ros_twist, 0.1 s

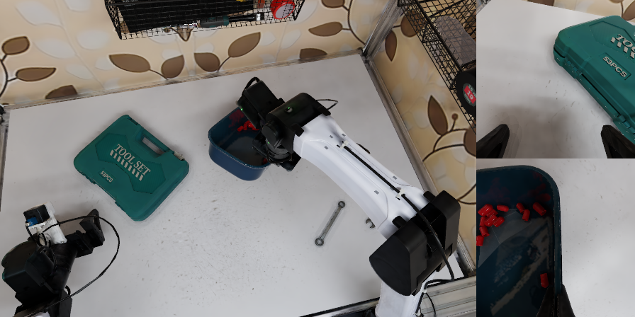R 403 -161 124, 21 -14 -97, -75 -65 -7, 3. L 361 332 52, 85 -5 -53, 4 -99 16, 94. Camera 136 -1 774, 39 -9 -92, -21 -98 1

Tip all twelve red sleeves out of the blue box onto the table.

right_twist: {linear: {x: 0.004, y: 0.001, z: 0.004}, angular: {x: 0.00, y: 0.00, z: 0.00}}
right_gripper: {position: 0.000}
left_twist: {linear: {x: 0.000, y: 0.000, z: 0.000}, angular: {x: 0.00, y: 0.00, z: 0.00}}
left_gripper: {position: 0.094}
